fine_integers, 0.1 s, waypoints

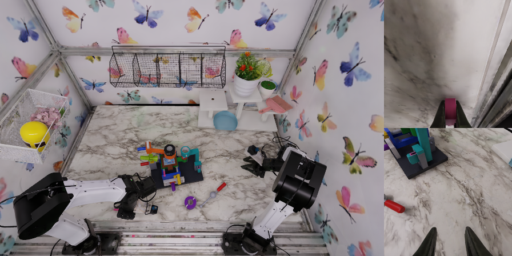R 312 -330 92, 35 74 -58, 91 -42 1, 35. L 123 190 18, 2 25 -97, -100 10 1, 12. Camera -125 -75 881, 63 -1 -77, 0 -100 1
31244,-32968,9197,-20420,-13089,-10707,3509,12264,18988,1762,-19801,21819,2609,1190

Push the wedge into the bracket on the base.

31246,-32969,9224,-20447,-12935,-10594,3502,12264,19488,4262,-19858,21737,2361,0
